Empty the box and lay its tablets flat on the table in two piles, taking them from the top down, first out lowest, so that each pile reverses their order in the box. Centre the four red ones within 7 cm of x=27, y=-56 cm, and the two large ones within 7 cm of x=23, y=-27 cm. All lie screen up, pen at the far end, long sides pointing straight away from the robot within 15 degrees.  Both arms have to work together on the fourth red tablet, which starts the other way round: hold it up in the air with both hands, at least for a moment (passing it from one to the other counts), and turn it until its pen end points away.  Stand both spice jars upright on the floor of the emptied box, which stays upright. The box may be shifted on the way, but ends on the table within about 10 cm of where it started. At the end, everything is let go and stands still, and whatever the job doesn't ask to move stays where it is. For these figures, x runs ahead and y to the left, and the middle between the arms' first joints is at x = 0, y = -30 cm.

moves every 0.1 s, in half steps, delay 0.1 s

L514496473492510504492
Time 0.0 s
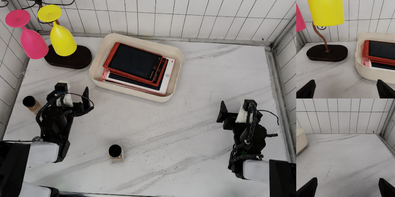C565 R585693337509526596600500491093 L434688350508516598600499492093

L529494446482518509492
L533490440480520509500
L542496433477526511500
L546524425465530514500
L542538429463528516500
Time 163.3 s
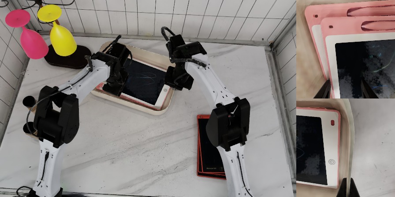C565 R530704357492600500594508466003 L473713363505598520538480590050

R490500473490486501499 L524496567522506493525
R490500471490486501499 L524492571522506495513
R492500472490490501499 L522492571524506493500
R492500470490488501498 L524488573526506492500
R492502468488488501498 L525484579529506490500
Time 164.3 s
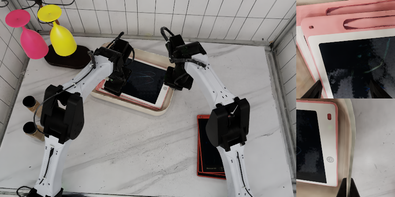C565 R529704357492600500595508469003 L475713366503599516540484590070

R490502465488486501498 L532470594541504486500
R490502465488486501498 L531470592541504486500
R490502467488488501498 L531470592541504486500
R490502467488488501498 L531470592541504486500
R490502465488488501498 L529472592541504486500
R490502467488488501498 L529472592541504486500
R490502465488488501498 L529470592541504486500
R490500467488488501498 L529470592541504486500
R490502467488488501498 L531472592541504486500
R490502467488488501498 L531470592541504486500
R490502467488488501498 L529462590539506488500
R490502467488488501498 L527454587539508490500
R490502467488488501498 L527446587541510490500
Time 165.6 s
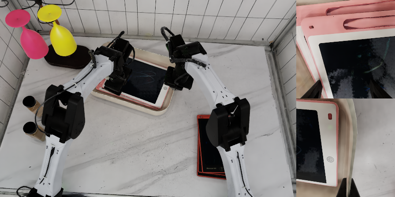C565 R529704357492600500595508469003 L475713367503599516541484590070

R490502467488488501498 L527436585541510490500
R490502467488488501498 L527428583543510489500
R490502467488488501498 L527420583543510489500
R490502467488488501498 L527416583543510489500
R490500467488488501498 L527408583545510489500
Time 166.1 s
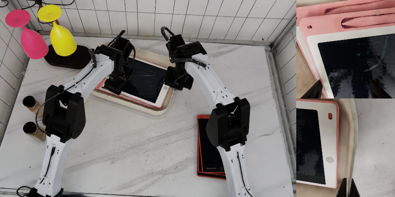C565 R529704357491600500595508469003 L475711366503599516544484588070

R490502469488490501498 L521404585548508491500
R490502469488490501498 L517402589550508495500
R490502467488490501498 L517390591556508499500
R492502466488490501498 L515384593562508504500
R492504466488490501498 L517384593567508510500
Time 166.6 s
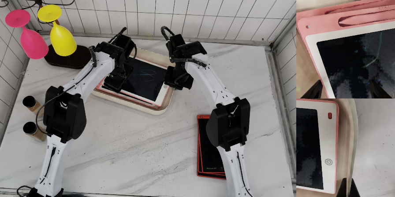C565 R529703357491600501595509469003 L475708367497598519549485586070

R492504466488490501498 L517386593564508504500
R492504464486490501498 L515390593560506497500
R492504464486490501498 L517390591564504498500
R492504464486490501498 L521390587566504504500
R492504464486490501498 L519386585571504512500
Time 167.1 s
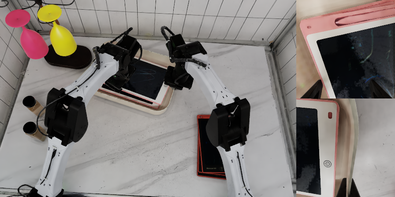C565 R529703357491600501595509469003 L476704367490596526553483583071

R492504464486490501498 L521388583573500514500
R490504465488488501498 L521392581573496514500
R490504465488488501498 L521396579571492512500
R490504465486488501498 L523400577571488510500
R490504465486488501498 L522402573570484506500
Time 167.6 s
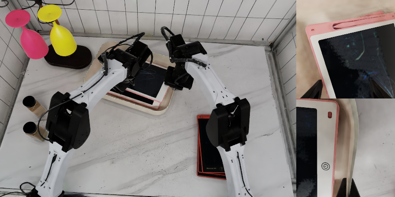C565 R529703357491600500595508469003 L477700367472586542560481578071

R490504465488488501498 L524406569570482504500
R490504467488488501498 L526404569572478494500
R490504467488488501498 L528406568571474488500
R490504467488488501498 L532408568573474478500
R490504467488488501498 L534406568572472472500
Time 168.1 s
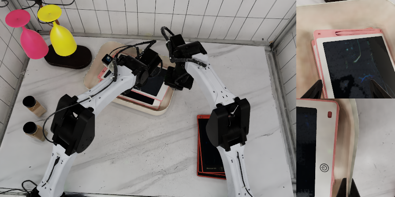C565 R529703357491600500595508469003 L477697367459575552556475579071

R490504469488490501498 L538408566572476462500
R490504469488490501498 L542406566569478452500
R490504471490490501498 L542404566569480444500
R490504471490492501498 L544398566569482440500
R492504472490492501498 L546396565568486438500
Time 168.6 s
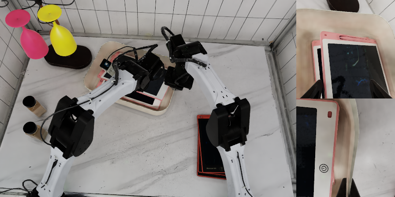C565 R529703357491600500595508469004 L476694367458568560544458579071

R492504474490494501498 L546396563568488434500
R493504480492498498498 L546396561566496432500
R495504486496502498498 L544396562566502432500
R496504494498506498498 L527416549559508440500
R504506506502514496498 L506440534547510453500
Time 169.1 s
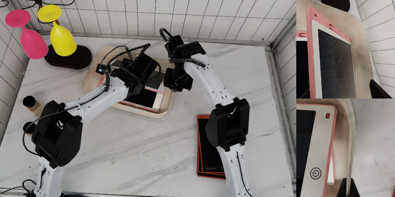C565 R526703352490599494597508477003 L480689370475560576527429565071

R519506521506522496498 L498452528534508466500
R530506532510526493499 L498458528529508474500
R532506534510528493499 L499456524527506480500
R532506536510528493499 L495460516523506485500
R532506536510530493499 L491460517521504487500
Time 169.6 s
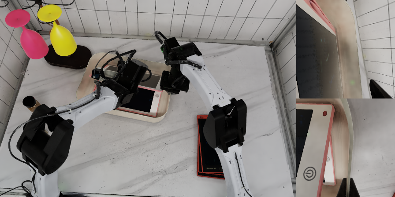C565 R525703351490599494597508478003 L478691370482556581522422559071

R532506536512530493499 L489460517519504487500
R530506534512528493499 L487462515519502487500
R526506531510526493499 L487460513519504489500
R521504525508522494499 L491454515519504489500
R515502515506516494499 L495448516517504489500
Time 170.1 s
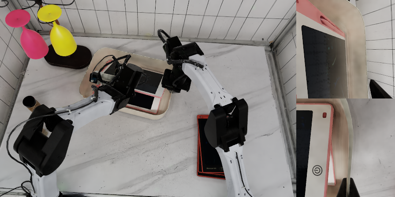C565 R528704355491600497595508469003 L476695369483555582520421558071

R506500508504510496499 L497440518517502489500
R504500506502506496499 L497440516518502491500
R502500504502506498499 L497442514516502493500
R502500504502506498499 L497442514516502493500
R502500504 L497450512514502493500
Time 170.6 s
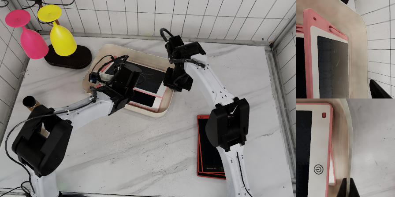C565 R529704355492600498594507466003 L476690371486552584518417554071

R502500504 L498470508510502495500
L500492504
L502508500
L502508500
L500508500
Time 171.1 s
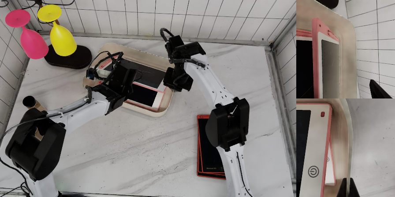C565 R529704355492600498593507465003 L476687372487549586517415550071

L502508500
L502508500
L502508500
L502508500
L500508500
L500506500
L500506500
L500506500
L500506500
L500506500
L500506500
L500506500
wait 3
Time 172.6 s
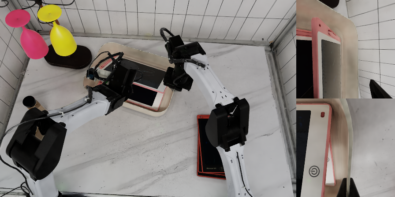C565 R529704356492600499593507465003 L476687372487549586517416551071

hold
L498508494500498500460
L497518488500498500460
L495524484500498500460
L495524482502498498468
L495518484504498498479
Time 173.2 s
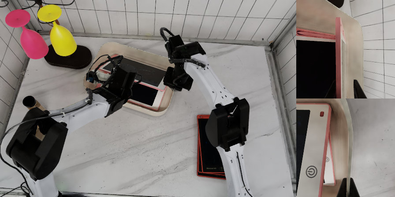C565 R529704356493600499593507465003 L474692369487550586518416552005

L495516484
L495512486
L495508488498498502496
L493480484506500500495
L491454480516500495495
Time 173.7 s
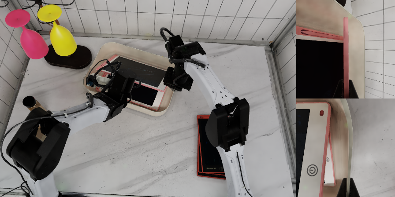C565 R529704356493600499593507465003 L474694368487547587516414549005

L474440461526498492496
L463422448535500490495
L461414448539498488496
L465402454543502483496
L469390458547506479495
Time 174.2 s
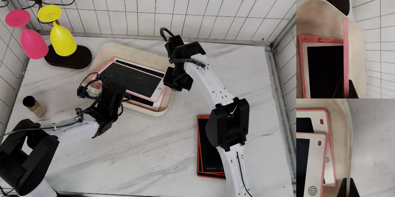C565 R529704356493600499593507465003 L466693356489541590516411543005

L467384452549510477495
L486392473543508477495
L488396471537514478495
L488404461533522480495
L476412439529528482495
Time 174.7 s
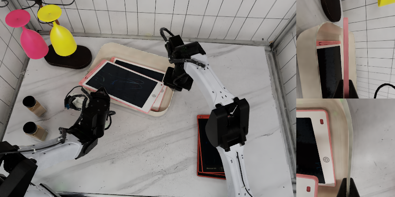C565 R529704356493600499593507465003 L459686345498530595513405530005

L488420459527524484495
R506494502 L501422456527532482495
R512486503 L509432445523542485495
R527488508 L520442439519552487495
R539494510 L539444448517558489495
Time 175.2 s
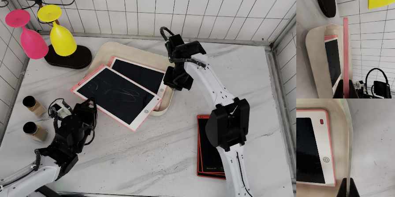C565 R529702357492600500594507465003 L453680333516523596512403521005

R553504511 L558458457514562491495
R559506509 L563474452508564496495
R555508509 L561474448508564496495
R549508507 L561468446510564493495
R536514504496494500499 L559464446512564493496
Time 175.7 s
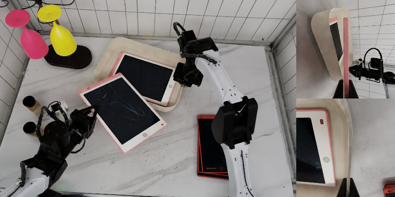C565 R540702360493600501593507463003 L460680326547523585516403518005

R526518500496494500499 L559466444512566493495
R514518497496494500499 L557468443512566495495
R504518494496496500499 L555466441512566495495
R500518494494496500499 L557466441512566495495
R500516492494498500499 L555466441512566493495
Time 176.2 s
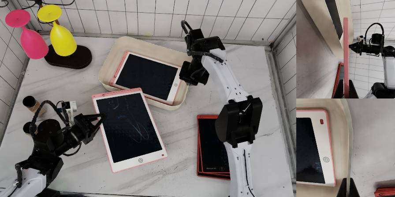C565 R544702361493600501593507465003 L467681318573524564519403514005

R500514492 L555474449512566497495
R500510492 L553482455514564503495
R500508494 L550508471515554511495
R500508494 L547528483515544517495
R500508494 L541538490513536519495
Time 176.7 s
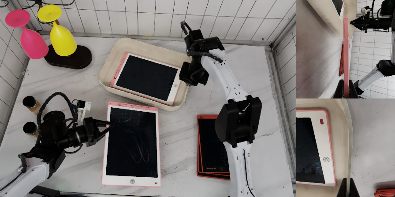C565 R544703361493600500594506465003 L475689312588531537531405508005

R500506494 L534532496515528515495
R500504494 L524518505517520509496
R500504494 L519510511516514503495
R500504494 L517502515516512499495
R500504494 L517484515518510497495
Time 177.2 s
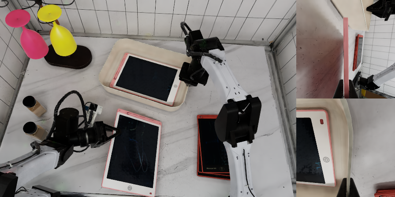C565 R544703361493600500594507465003 L477699312588538529539408504005

R502504496 L515484513516508495495
R502502496 L513488509510506495495
L513492509510506495495
L512496507506506496495
L510500505504504496495
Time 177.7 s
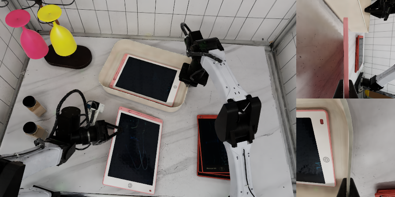C565 R544704361492600499593507465003 L478699314588537530539408499005

L508504504504504496495
L508502502
L506498498
L506498496
L504496494
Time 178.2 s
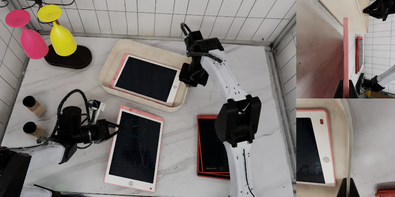C565 R544704361492600499593507465003 L479700315589535530537407497005

L504496494
L504496494
L504496494
L504496494
L504498494
L504498494
L504498494
L504498496
L502498496
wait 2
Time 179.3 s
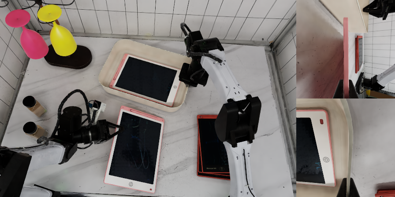C565 R544704361492600499594507465003 L479700314589535529537407497005

hold
hold
hold
L496518500501500514526
L492538498504500528526
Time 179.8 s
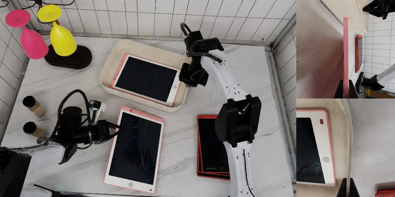C565 R544704361492600499594507465003 L479702313589537527539408499021

L486554501506500542517
L481560511515498549500
L467554518517498545500
L453548523516496541500
L435534526514496529500
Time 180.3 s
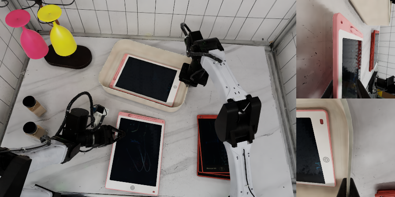C565 R544704361492600499594507465003 L477710311580554526557418497030

L424522530513496521500
L434496532503486520500
L455472525495480518500
L473458520487472521500
L473464516477462525500
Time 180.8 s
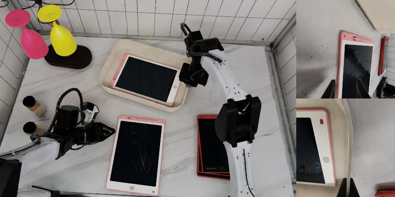C565 R544704361492600499594507465003 L468706316573560533563423502030

R492490496 L471476510468456528500
R482482493 L466482508464452528500
R465484484 L460480508464448530500
R447486477 L460478508464448530500
R432488472 L463480514464446530500
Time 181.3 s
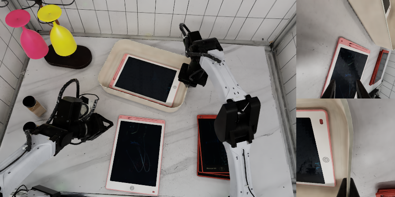C565 R542704360493600499593506464003 L467697317557574536567433530030

R428488470 L465484520464446530500
R439494478 L470494528464446532500
R453500483 L472504534464448532500
R471498492 L474508538464448534500
R484496497 L472506538466448534500
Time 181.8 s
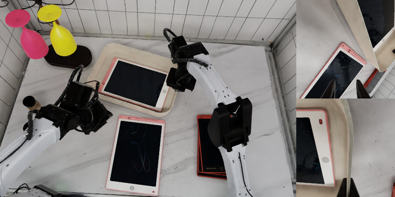C565 R532704355494600498594505465003 L467690324539586533562449560030

R488496499 L474504538466448534500
R488496499 L472504536466448532500
R488496499 L472504534466448534500
R488496499 L472504532464450534500
R490496499 L474506536464452536500
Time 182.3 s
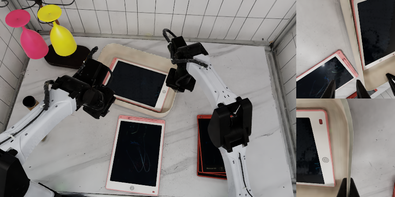C565 R531704355494600498594505465003 L470685335519595524544470585030

R492496498 L476510539462454536500
R494496498 L479528545462466534500
R496496500 L483542547464478532500
R498498500 L483552547464486530500
R498496500 L476544527472492528500
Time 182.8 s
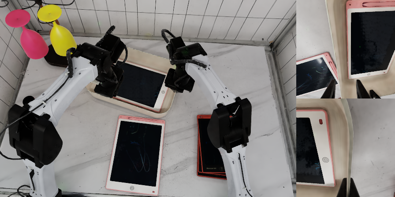C565 R531704355494600498593506465002 L475687349509599511532486594030

L471560510471496526500
L464572496469498526500
R498496502 L466582504471498526500
L466572500477498523500
L463564490479498521500
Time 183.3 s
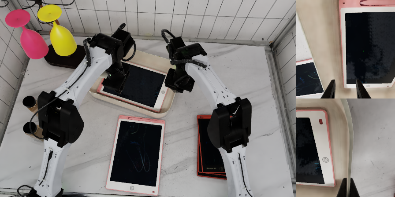C565 R531704355494600499593506465002 L477698354503600499531500595030

L463552488483498519500
L463552492485500517500
L466556494485500517500
R498498502 L466554494485500517500
R498496502 L468548494487500517500
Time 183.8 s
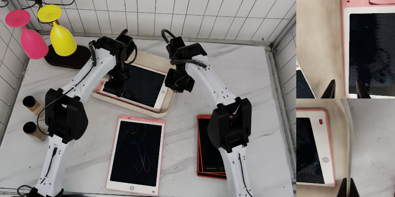C565 R531704355493600499593506465002 L476703353500600494531505595030

R498498502 L468544494487500515500
L468542494489500515500
L468542494489500515500
L468538494489500515500
L470536496489500515500
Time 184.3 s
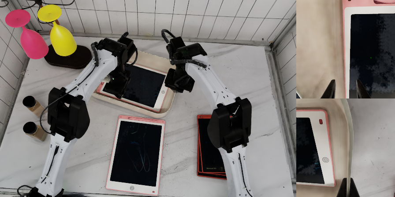C565 R531704355493600498594506465002 L476706353500600492531507595030

L470534496491500515500
L468528494491500515500
L467526492491500515500
L467526492491500515500
L469524492491500513500
